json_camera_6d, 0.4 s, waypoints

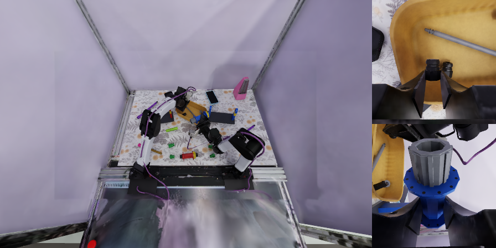R 106 -49 942, -52 -74 42, -1 -49 -87, 34. L -28 -124 1106, 29 2 96, 79 56 -25, 26. Camera 958, -2 -51 -86
{"right": {"position": [0.106, -0.049, 0.942], "rotation": [-0.857, 0.452, -0.248, -0.006, -0.491, -0.871], "gripper": 0.034}, "left": {"position": [-0.028, -0.124, 1.106], "rotation": [0.538, -0.831, -0.145, 0.792, 0.557, -0.250], "gripper": 0.026}}

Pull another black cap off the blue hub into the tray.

{"right": {"position": [0.106, -0.049, 0.942], "rotation": [-0.857, 0.452, -0.248, -0.007, -0.492, -0.871], "gripper": 0.000}, "left": {"position": [-0.033, -0.115, 1.120], "rotation": [0.541, -0.832, -0.122, 0.798, 0.554, -0.235], "gripper": 0.038}}
